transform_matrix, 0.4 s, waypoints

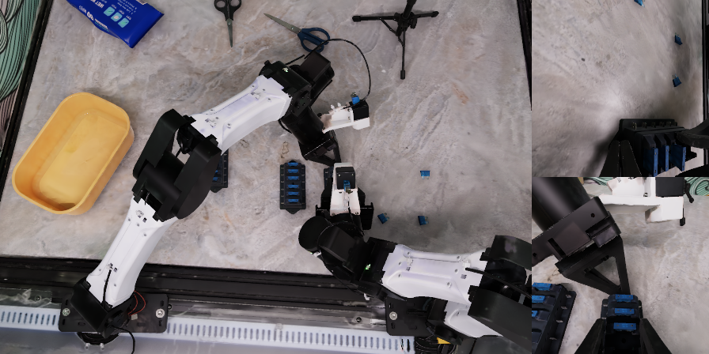R 241 -121 48, 90 0 -43, 3 -100 6, 30. L 297 -120 19, -42 -58 -70, -81 -11 57, 0. Camera -2 -5 845, 31 3 -95, 1 -100 -3
right matrix: 0.429 0.031 0.903 0.241 0.067 -0.998 0.003 -0.121 0.901 0.059 -0.430 0.048; gripper: 0.030
left matrix: 0.409 -0.812 -0.416 0.297 -0.804 -0.106 -0.585 -0.120 0.431 0.573 -0.697 0.019; gripper: 0.000

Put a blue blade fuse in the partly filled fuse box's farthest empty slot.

right matrix: 0.398 0.020 0.917 0.243 0.027 -1.000 0.010 -0.122 0.917 0.021 -0.399 0.089; gripper: 0.029
left matrix: 0.413 -0.817 -0.403 0.298 -0.836 -0.164 -0.524 -0.108 0.362 0.553 -0.751 -0.003
